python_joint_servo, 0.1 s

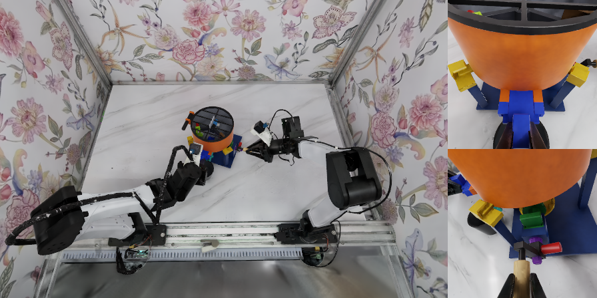R joints 11 91 43 -8 -55 -33, 297 -106 100, 15 87 -48, 90 -32 -29, 14. L joints -60 66 24 9 -34 -21, 240 79 126, 83 -32 -46, -35 -94 2, 14. Camera -159 4 903, 50 -1 -87, -1 -100 0
right.servo_j([0.184, 1.597, 0.755, -0.142, -0.962, -0.568])
right.gripper.move(0.014)
left.servo_j([-1.047, 1.155, 0.423, 0.160, -0.589, -0.367])
left.gripper.move(0.014)

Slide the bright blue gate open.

right.servo_j([0.165, 1.626, 0.795, -0.153, -0.943, -0.594])
right.gripper.move(0.000)
left.servo_j([-1.043, 1.154, 0.427, 0.138, -0.579, -0.366])
left.gripper.move(0.011)
